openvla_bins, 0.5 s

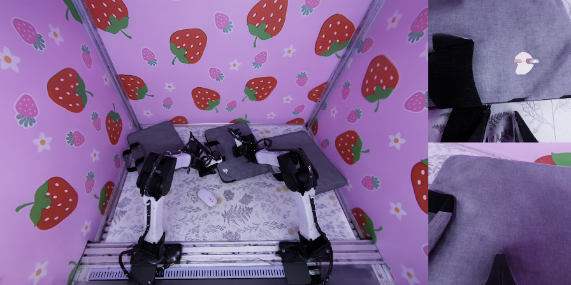R 125 26 1061, -32 -14 94, 91 -33 26, 0. L -4 154 996, 66 36 65, 22 74 -63, 26. Camera 879, -1 -64 -77

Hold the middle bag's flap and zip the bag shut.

128 128 128 127 128 128 0 129 129 126 128 126 128 110
